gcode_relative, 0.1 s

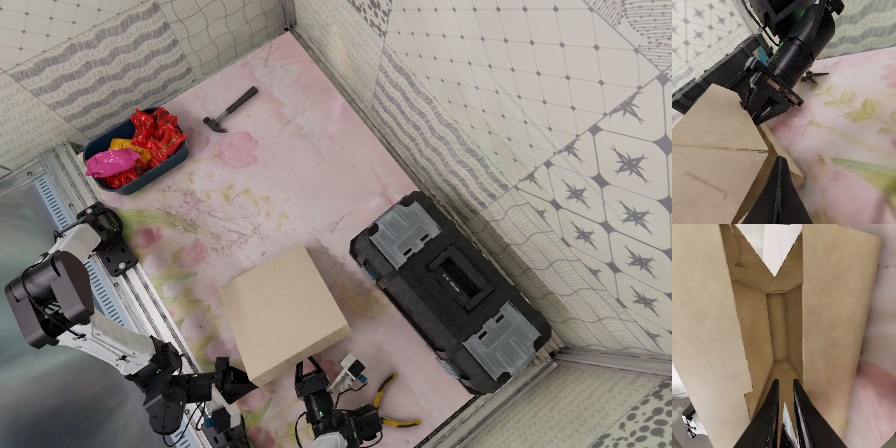R 239 -218 69, 25 93 -26, -8 -25 -97, 16. L 127 -206 66, 80 -54 -26, -59 -64 -50, 0. Camera 329 -209 938, 16 21 -96, 80 -60 1

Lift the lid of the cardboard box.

T1 G91 G1 X0.4 Y1.3 Z4.4 A-0.4 B-0.1 C0.0 S35.7
T2 G91 G1 X0.0 Y0.0 Z0.0 A0.0 B0.0 C0.0 S0.3
